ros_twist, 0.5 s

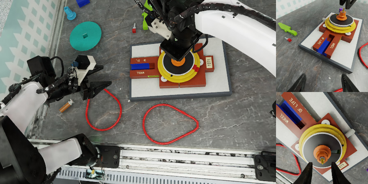R 313 17 144, 11 14 -98, 78 -62 0, 33. L 254 259 110, 47 -74 -47, -85 -53 -2, 58. Camera -1 3 712, 31 21 -93, 7 -98 -20

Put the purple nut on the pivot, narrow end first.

right_twist: {linear: {x: 0.001, y: 0.001, z: 0.000}, angular: {x: 0.00, y: 0.00, z: 0.00}}
right_gripper: {position: 0.033}
left_twist: {linear: {x: 0.000, y: 0.000, z: 0.000}, angular: {x: 0.00, y: 0.00, z: 0.00}}
left_gripper: {position: 0.059}
